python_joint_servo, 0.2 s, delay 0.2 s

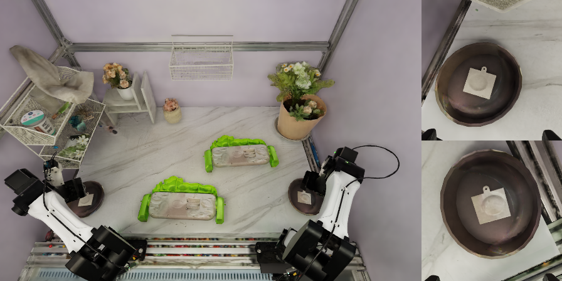R joints -36 66 57 -68 -2 -8, 184 -420 146, 19 -10 -98, -46 -89 0, 77. L joints 58 53 52 -60 16 31, 158 463 178, 48 22 -85, 41 -91 0, 77. Camera -139 -46 894, 59 2 -81, 2 -100 -1
right.servo_j([-0.621, 1.145, 0.988, -1.189, -0.037, -0.134])
right.gripper.move(0.077)
left.servo_j([1.009, 0.931, 0.902, -1.053, 0.288, 0.534])
left.gripper.move(0.077)

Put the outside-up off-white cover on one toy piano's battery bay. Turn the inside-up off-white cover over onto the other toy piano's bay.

right.servo_j([-0.585, 1.448, 0.990, -1.027, -0.005, -0.333])
left.servo_j([1.090, 1.206, 0.772, -0.783, 0.299, 0.902])
left.gripper.move(0.078)
